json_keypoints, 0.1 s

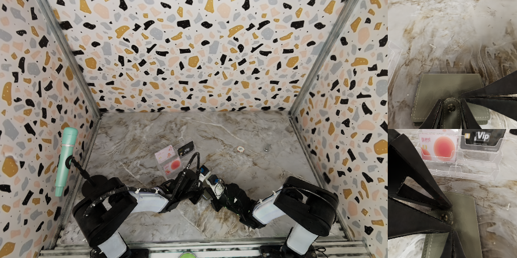R 248 -28 41, 63 60 -49, 70 -72 1, 0. L 259 4 57, 47 -57 -67, -75 -66 4, 21. Camera -129 60 893, 65 -3 -76, -3 -100 2
{"right": {"points": [172.9, -100.3, 100.9, 241.2, -21.0, 41.4, 255.2, -35.3, 41.6]}, "left": {"points": [201.9, 72.5, 137.2, 243.3, -10.1, 57.8, 274.1, 17.3, 56.2]}}

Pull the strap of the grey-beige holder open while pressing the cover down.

{"right": {"points": [167.6, -105.4, 88.4, 233.4, -30.3, 21.1, 247.2, -44.7, 21.4]}, "left": {"points": [187.2, 96.7, 121.6, 239.1, 19.3, 44.0, 263.9, 43.6, 44.1]}}
